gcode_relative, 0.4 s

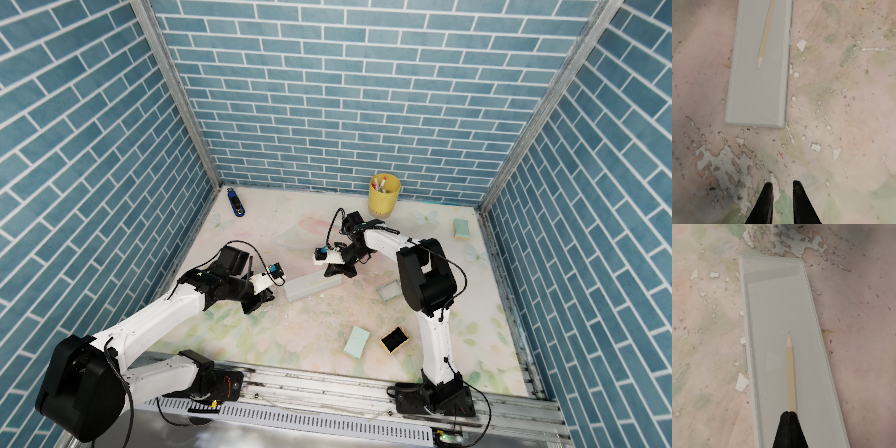R 329 -4 52, -23 64 -73, 95 30 -4, 0. L 224 159 93, 28 -49 -83, -87 -49 0, 14. Camera -122 -42 861, 64 2 -77, 5 -100 2

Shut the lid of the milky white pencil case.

T1 G91 G1 X-3.6 Y-1.8 Z-11.7
T2 G91 G1 X0.5 Y-0.1 Z0.9 A0.0 B-0.1 C-0.1 S13.6
